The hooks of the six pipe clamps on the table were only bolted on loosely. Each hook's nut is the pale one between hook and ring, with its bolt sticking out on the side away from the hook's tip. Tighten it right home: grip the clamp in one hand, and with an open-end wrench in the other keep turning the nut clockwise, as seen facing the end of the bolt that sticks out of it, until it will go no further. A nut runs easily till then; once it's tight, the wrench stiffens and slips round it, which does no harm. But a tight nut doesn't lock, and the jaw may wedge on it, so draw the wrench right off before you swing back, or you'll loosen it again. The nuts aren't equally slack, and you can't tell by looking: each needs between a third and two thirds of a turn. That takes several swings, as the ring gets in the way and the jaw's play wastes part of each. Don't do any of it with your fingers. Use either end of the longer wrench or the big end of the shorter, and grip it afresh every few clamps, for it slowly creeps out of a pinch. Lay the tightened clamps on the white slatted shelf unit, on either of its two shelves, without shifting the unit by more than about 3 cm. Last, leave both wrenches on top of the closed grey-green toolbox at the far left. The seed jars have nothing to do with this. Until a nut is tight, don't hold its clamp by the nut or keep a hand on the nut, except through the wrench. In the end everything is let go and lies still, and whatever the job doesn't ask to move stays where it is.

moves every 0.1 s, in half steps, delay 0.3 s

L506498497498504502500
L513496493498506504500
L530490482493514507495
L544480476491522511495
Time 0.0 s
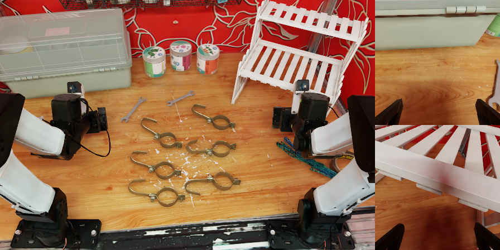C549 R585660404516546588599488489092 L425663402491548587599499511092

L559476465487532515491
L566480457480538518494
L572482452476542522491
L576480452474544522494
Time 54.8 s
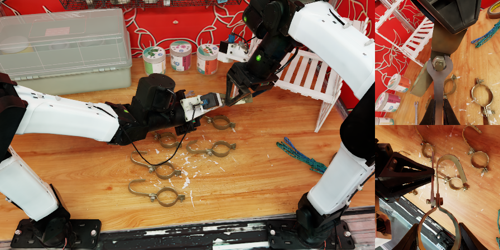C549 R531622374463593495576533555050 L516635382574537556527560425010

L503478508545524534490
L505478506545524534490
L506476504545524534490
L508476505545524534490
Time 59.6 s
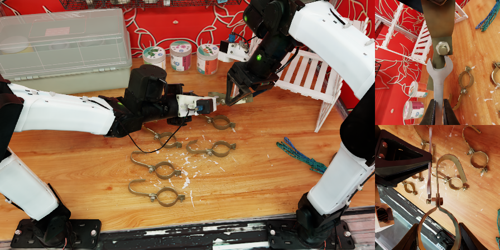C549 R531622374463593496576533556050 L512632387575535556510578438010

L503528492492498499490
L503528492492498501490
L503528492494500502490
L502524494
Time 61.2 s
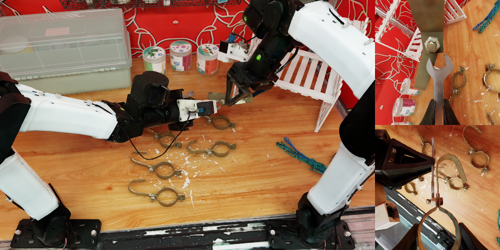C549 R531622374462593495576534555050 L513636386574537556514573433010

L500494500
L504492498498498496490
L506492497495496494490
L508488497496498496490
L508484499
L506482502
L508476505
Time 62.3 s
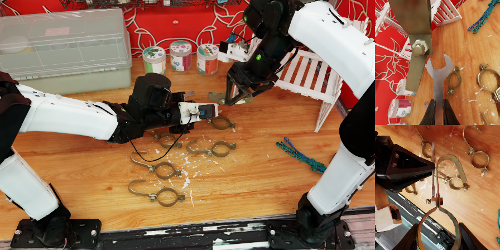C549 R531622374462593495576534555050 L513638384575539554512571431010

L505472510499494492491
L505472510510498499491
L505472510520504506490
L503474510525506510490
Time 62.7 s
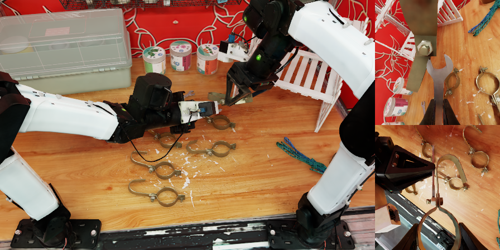C549 R531622374462593495576534555050 L514638383575539554516568428010

L505474508514502501490
L505472508503496492490
L505472508493490485491
L505472508488488481491
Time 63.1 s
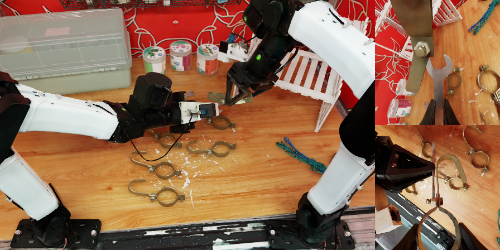C549 R531622374462593495576534555050 L514638384574539554512571431010

L505470508495492488491
L507470509506498497491
L507470509510498499490
L507470509510498497490
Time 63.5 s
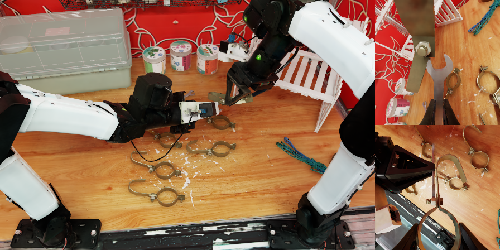C549 R531622374462593495576534555050 L514638384574539554515569429010

L505472508506498497490
L505472508506498497490
L505472508506498495490
L505470510506496495490
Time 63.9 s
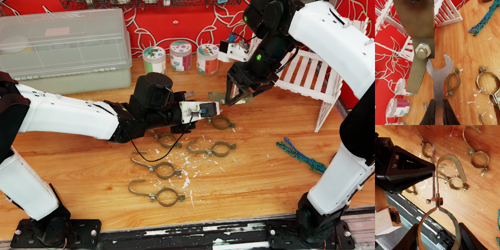C549 R531622374462593495576534555050 L514637383574540554514570430010

L503474508504498494490
L503478506504498496490
L504478504504498496490
L504480504504498494490
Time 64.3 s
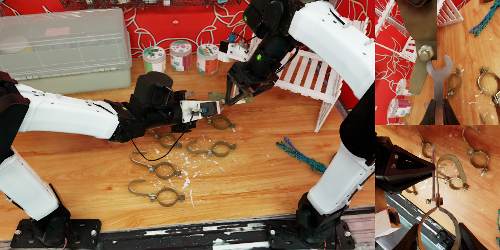C549 R531622374462593495576534555050 L514637384574539554514570430010

L504480502504500494490
L504480504502500494490
L504482504502500494490
R498502496 L504482504502500494490
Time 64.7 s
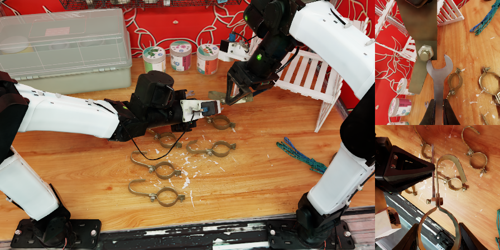C549 R531622374462593496576533556050 L514636384573540555514571431010

R500502496 L504482502502500494490
R500502496 L504484502502500494490
R500504496 L504484502502500494490
R498504496 L502484502502500494490
R500504496 L504484502502500494490
R500504498 L504486502
R500504498 L504486500
R500504498 L504486502
R500504498 L504486500
R498504498 L504488502
R498504500 L504488500
R498504500 L504488502
R498504500 L504488502
R498504500 L502488502
R498504500 L504488502
R500504500 L504488500
L504486502508504501490
L504482502512506503490
L506476504523510512490
L510470503533516519490
L509466507540518523490
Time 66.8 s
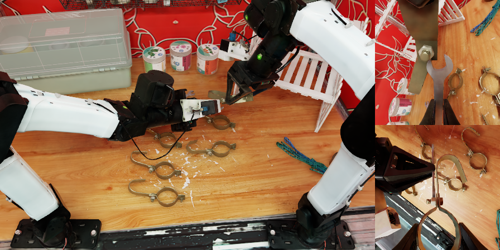C549 R531621374462592497576533556050 L514636384573539555514571431010

L509464509542520526490
R498504502 L509466507536518523490
R496502502 L510468503530518521490
R496502502 L510474499521514512490
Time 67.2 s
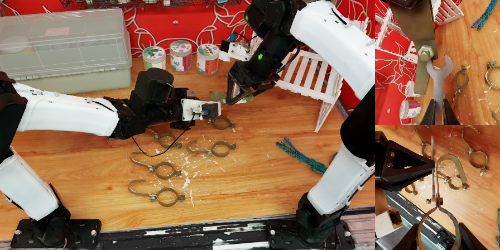C549 R531621374462593496576533555050 L514634385573539556505579439010

R496502502 L510478497515510507490
R496502502 L510480495510508503490
R496502504 L511482493506508500490
R496502504 L511482493506508500490
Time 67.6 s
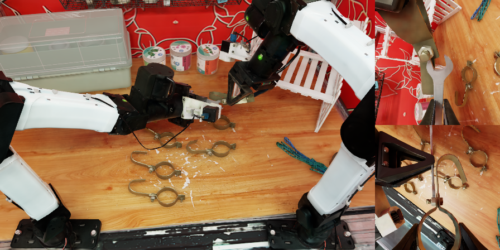C549 R532621373463593496577533555050 L514632387572539557494586449010

R496502504 L511484493504506500490
R496502504 L511484493504506498490
R496502504 L511484493502506496490
R496502504 L511486493502506496490
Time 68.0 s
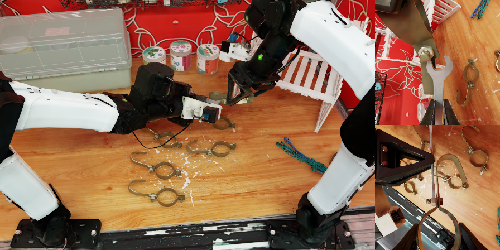C549 R532622373463593495577533555050 L514632387572539557492587451010

R496502504 L511486493500506496490
R496502504 L511486493500504496490
R496502504 L509486493500504494490
R496502504 L509488493500504494490
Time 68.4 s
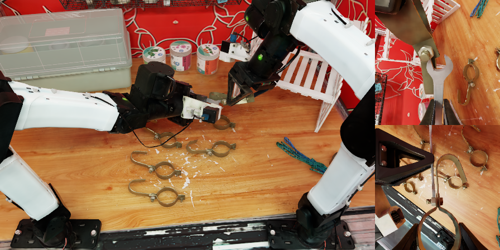C549 R532622373463593495577533555050 L514632387572539557491587452010

R496502504 L509488493500504494490
R496502504 L509488493500504494490
R496502504 L509488493500504494490
R496502506 L508490495500504494491
R495500510 L508492495
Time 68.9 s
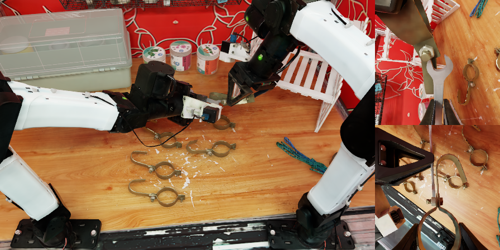C549 R532622373463593495577534555050 L514632387572540557490587452010

R495498514506500502490 L502504500
R495498514508500503490
R495498516508500503490
R495498516508500503490
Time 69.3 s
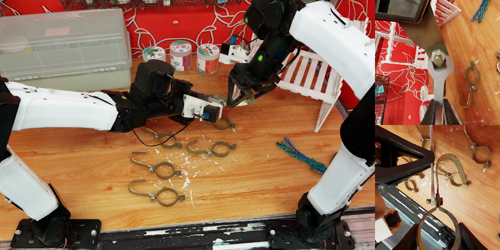C549 R532622372463593493577535554050 L515630386574538556491587452010

R495500516508500503490
R495500516508500503490
R495500516508500503490
R495498516508500503490
R495498516508500503490 L500506500495496494491
R495498516508500503490 L500510500489494491491
R495498516508500503490 L498516498479490482491
R495500516508500503490 L496520496474486478491
R495498516508500503490 L492522499478486480491
R495500516508500503490 L488522505487488485491
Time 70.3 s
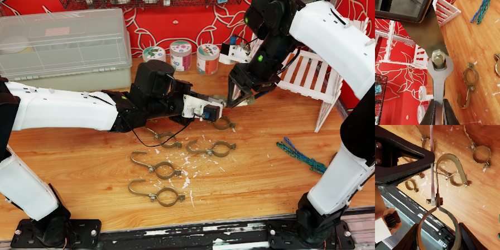C549 R532622372463593493577535554050 L515630386574538555492586450010

R497500516508500501490 L485520511495492492491
R497500514508500501490 L483522515498494496491
R499500514506500500490 L479524516
R501500510 L481524514
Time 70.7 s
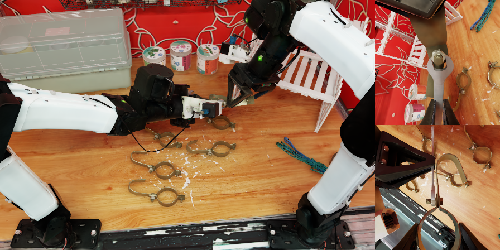C549 R531622372463593493576535554050 L515632385575538554503580440010

R503500506 L481528512
R506502502 L479532510502496504491
R506502502 L481532510502496506491
R508502503 L481532510502496506491
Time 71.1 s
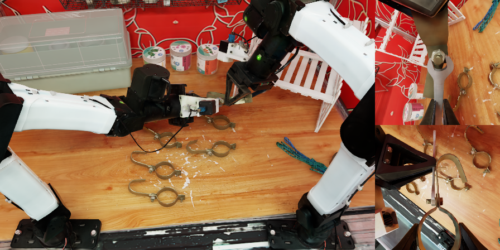C549 R530621373461592495575535555050 L514632386575536555506579439010

R508502503 L481534508501496508491
R508502501 L483532509501496508491
R506502500 L483532509501496508491
R506500500 L483532509501496508491
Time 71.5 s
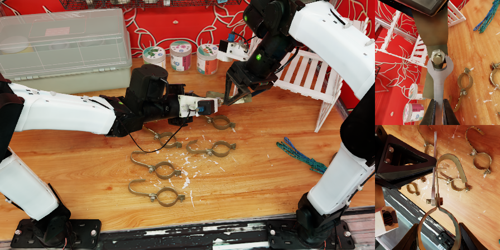C549 R530621373460592495575536556050 L513632386576535554507579439010

R508500501 L483532509501496508491
R508500501 L485530509501494508491
R508498501 L487528509499494510491
R508498499 L487526507497494510491
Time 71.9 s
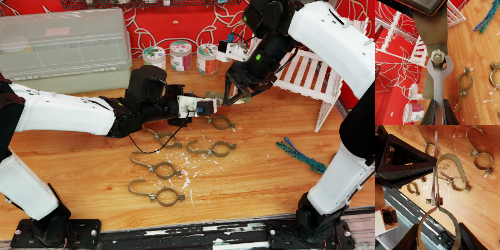C549 R530622373460592494575536556050 L513632386577534554507579439010

R506498498 L487526507497494510491
R506496498 L488526505495494510491
R504496496 L490526503495494510491
R500494494 L490526501493496507491
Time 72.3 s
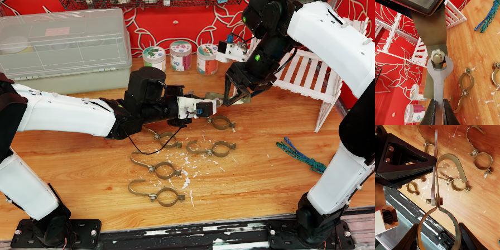C549 R530622374461592494575535556050 L513633386577533555507581441010

R495492490 L488530501491494509491
R491490487497500508490 L488534501491494511491
R491490489497500508490 L488538499491496513491
R491490491499500508490 L488536497491496513491
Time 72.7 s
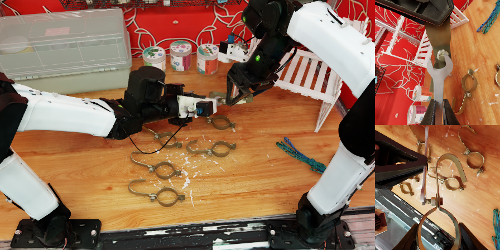C549 R532623375466594497577530556050 L513631387578530555508582443010

R491490491499500508490 L490534497491498511490
R491490493499500508490 L492530495491498509490
R493490493499500508490 L494526496493500507490
R493490493499498508490 L494520498496500506490
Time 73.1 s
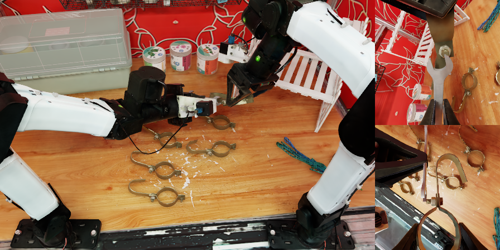C549 R532623375466594496577531555050 L513632387577532556508581443010

R498494496 L498512498
L500506500
hold
R504504502
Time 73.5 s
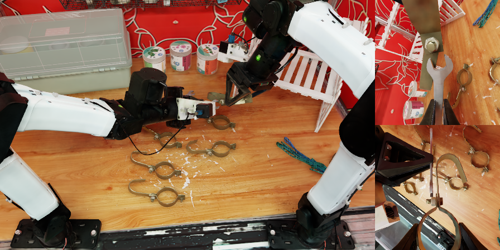C549 R530622374462592495576534555050 L512635387575536556506580440010

R504504502 L502494500
R502504502 L502492500
R502504502 L502492500
R502504502 L502492500
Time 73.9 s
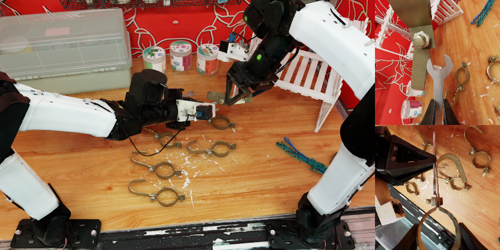C549 R530621373461592495576535555050 L512636386574538555505579439010

R504502502 L502492502
R502502502 L502492500
R502502502 L502494500
R502502502 L502496500
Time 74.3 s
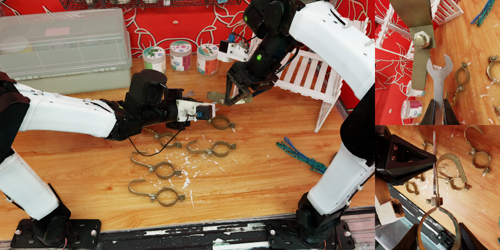C549 R530622373461592495576535555050 L512636386574537555505579440010

R502502502
hold
hold
hold
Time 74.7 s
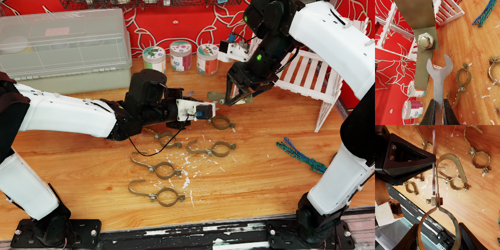C549 R531622373462592495576534556050 L512636387575536556506580440010

hold
L500500498494498498490
L500504494489496493490
L501508488477490484490
L501514482470486477490
L502516478462482473490
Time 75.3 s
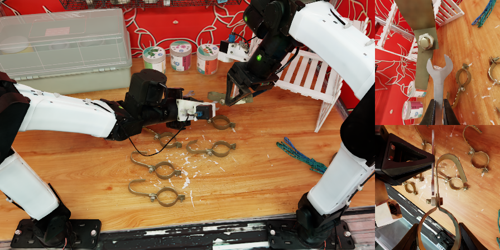C549 R531622373462592495576534556050 L512636387575536555506580440010

L504512478460480471490
L503502486472484478490
L503500490474482478490
L501500490474482478490
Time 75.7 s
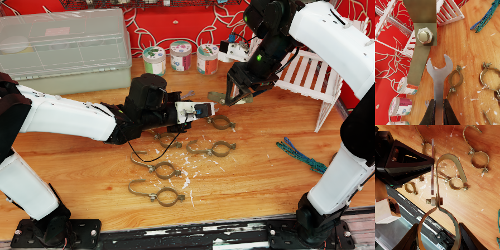C549 R531622373462592495576534556050 L512638385575537555514572432010

L503502486474484478490
L505502486474484478490
L507498489474482478490
L506496495479486482490
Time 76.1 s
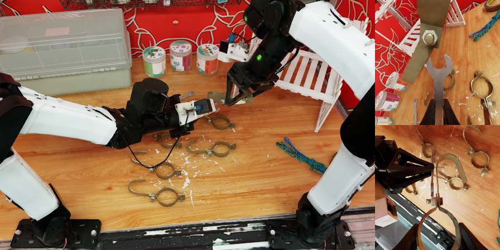C549 R531622373462592495576534556050 L513640382575537554527558423010

L502498498487488489490
L500498502493490493490
L500500502496492496490
L500500500496494498490
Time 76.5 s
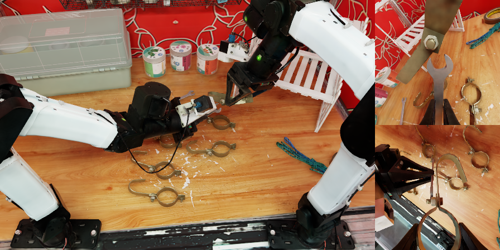C549 R531622373462592495576534556050 L514640380576537554535546418010

hold
hold
hold
hold
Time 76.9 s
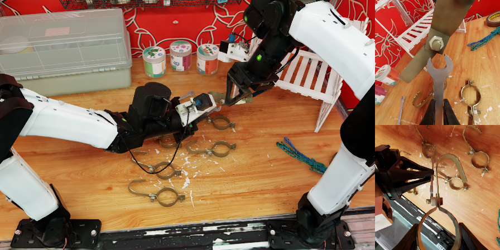C549 R531622373462592495576534556050 L514640380575536555538543418010

hold
hold
hold
L506496498502502502490
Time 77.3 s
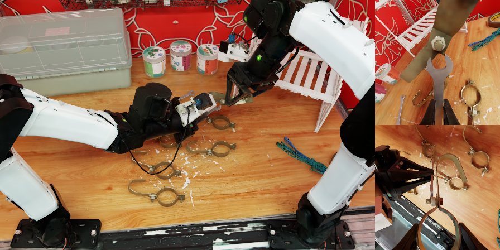C549 R531622374462592495576534556050 L514640380575536556540543419010

L512490497504504504490
L512488497504504504490
L510484501504502502490
L508484505500500498490
L505484506497496494490
L505484506491496491490
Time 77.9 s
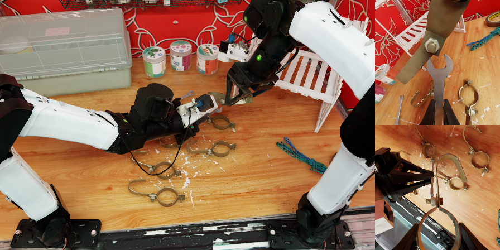C549 R531622374462592495576534556050 L515640379575537555539543418010

L505484506489494489490
L508484505498498496490
L505484506510504505490
L506484504519508512490
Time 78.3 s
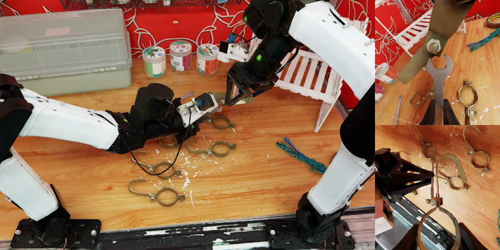C549 R531622374462592495576534556050 L515640379575537555540540418010

L506486504523510514490
L505484506514506505490
L508482505500500496490
L508482505491496489490
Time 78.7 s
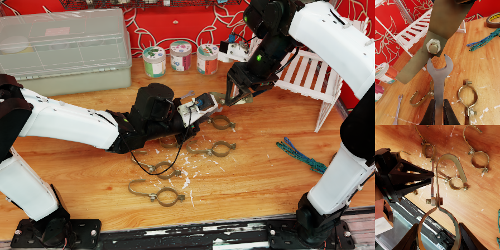C549 R531622374462592495576534556050 L515640379575538555539542418010

L508482505485492487490
L508480505495496494490
L510478505506502500490
L508480505508504503490
